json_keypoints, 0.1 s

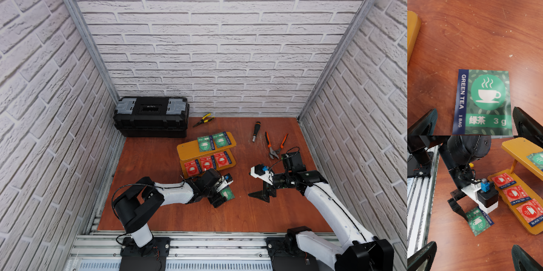R 207 -140 185, 15 80 -58, 98 -19 -1, 89. L 234 -18 36, 29 -55 -78, -89 -45 -2, 88. Camera -115 62 931, 61 0 -79, 0 -100 0
{"right": {"points": [189.2, -236.0, 254.7, 153.3, -129.8, 185.5, 260.1, -150.0, 184.4]}, "left": {"points": [198.9, 47.6, 130.1, 185.8, -42.7, 35.2, 282.4, 6.6, 36.8]}}

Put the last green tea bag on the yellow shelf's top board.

{"right": {"points": [189.4, -236.1, 254.7, 153.5, -129.9, 185.5, 260.4, -150.2, 184.4]}, "left": {"points": [195.3, 49.9, 127.3, 177.2, -41.6, 34.1, 275.8, 4.4, 33.4]}}
